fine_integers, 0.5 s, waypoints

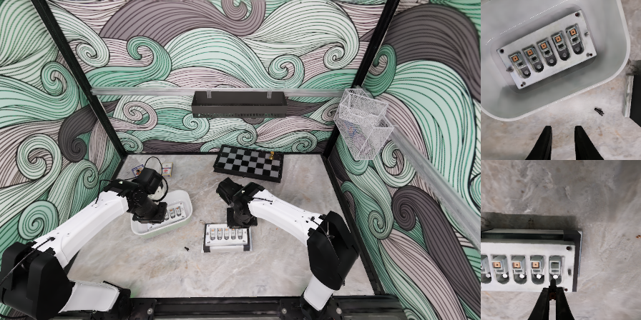R 253 -72 123, 20 5 -98, 5 -100 -5, 7. L 263 226 140, 20 -4 -98, -3 -100 4, 23. Camera -123 -65 854, 69 -1 -72, 0 -100 1
25312,-7247,12307,-30747,-686,-3069,702,26266,22618,13977,30851,-394,3105,2266

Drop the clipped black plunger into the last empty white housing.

25892,-7290,11194,-31145,-400,-3350,0,26203,23425,14237,31240,41,3193,2288
